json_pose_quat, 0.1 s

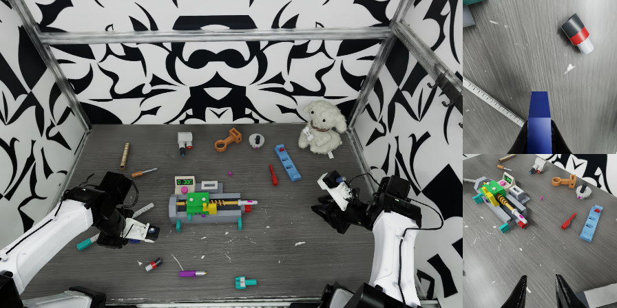R 242 -291 194, 56 58 -59, 72 -69 0, 29. L 201 257 92, 10 0 -100, -98 16 -10, 14. Camera -130 -47 861, 64 -1 -77, -1 -100 0
{"right": {"position": [0.242, -0.291, 0.194], "rotation": [0.178, -0.820, -0.352, -0.416], "gripper": 0.029}, "left": {"position": [0.201, 0.257, 0.092], "rotation": [0.036, -0.649, 0.759, -0.032], "gripper": 0.014}}

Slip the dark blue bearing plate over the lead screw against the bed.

{"right": {"position": [0.249, -0.278, 0.195], "rotation": [0.217, -0.841, -0.325, -0.375], "gripper": 0.036}, "left": {"position": [0.198, 0.253, 0.127], "rotation": [0.095, -0.681, 0.725, -0.052], "gripper": 0.000}}
